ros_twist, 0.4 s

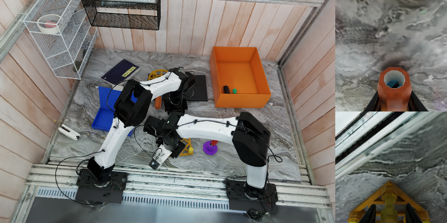R 128 36 54, 2 2 -100, 56 83 3, 38. L 317 22 23, -18 -3 -98, 18 -98 -1, 29. Camera -186 33 894, 52 3 -85, 7 -100 1

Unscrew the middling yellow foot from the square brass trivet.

right_twist: {linear: {x: 0.000, y: -0.002, z: -0.001}, angular: {x: 0.01, y: 0.01, z: 0.01}}
right_gripper: {position: 0.032}
left_twist: {linear: {x: 0.000, y: 0.000, z: 0.000}, angular: {x: 0.00, y: 0.00, z: 0.00}}
left_gripper: {position: 0.019}
